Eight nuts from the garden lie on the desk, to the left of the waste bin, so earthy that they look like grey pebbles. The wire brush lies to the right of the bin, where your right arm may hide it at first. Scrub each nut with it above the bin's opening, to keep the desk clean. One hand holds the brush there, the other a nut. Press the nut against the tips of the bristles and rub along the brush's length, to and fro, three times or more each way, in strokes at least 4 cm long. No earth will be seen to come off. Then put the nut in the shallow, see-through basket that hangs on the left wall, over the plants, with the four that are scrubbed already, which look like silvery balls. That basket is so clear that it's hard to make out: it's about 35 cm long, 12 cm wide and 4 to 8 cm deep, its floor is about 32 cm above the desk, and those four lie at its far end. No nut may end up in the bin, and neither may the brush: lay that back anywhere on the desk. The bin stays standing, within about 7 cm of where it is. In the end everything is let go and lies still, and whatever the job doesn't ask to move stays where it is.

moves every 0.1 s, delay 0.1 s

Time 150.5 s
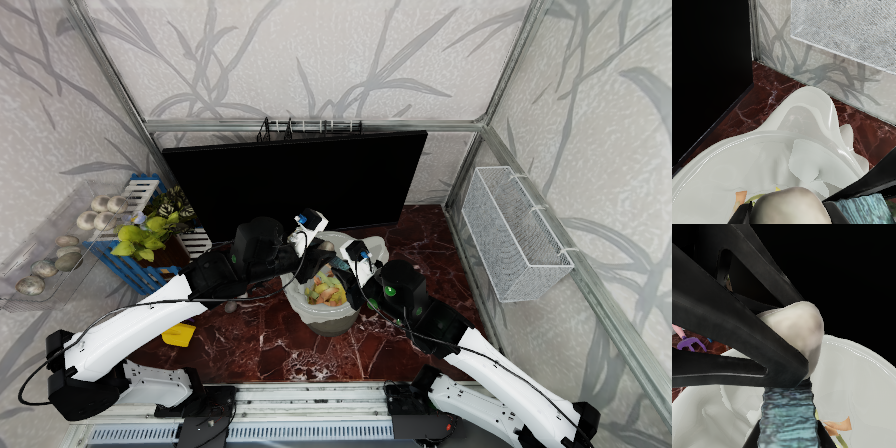C549 R500639336430528565568500573023 L495631344575541552559495420038

R502502498 L481516511498502507490
R501502498 L484513508498502507490
R501501499 L490499504498502506490
R501501499 L495484502498501506490
L494469496499501505490
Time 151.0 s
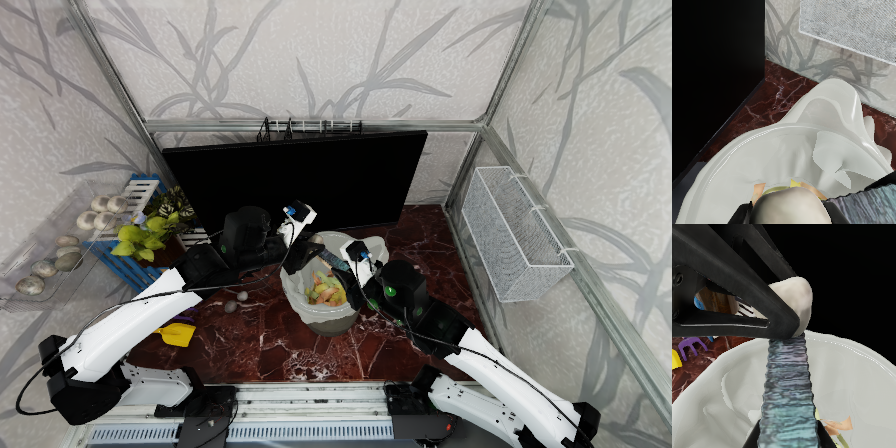C549 R500638336429527565568500573023 L490631348574543551558495419038

R500505500 L491460491500501504490
R499510501497500497490 L489475490500501504490
R499511501497500496490 L492491494499500504490
R500510501497500497490 L496508498498500505490
R500509500497500497490 L498509499498501505490
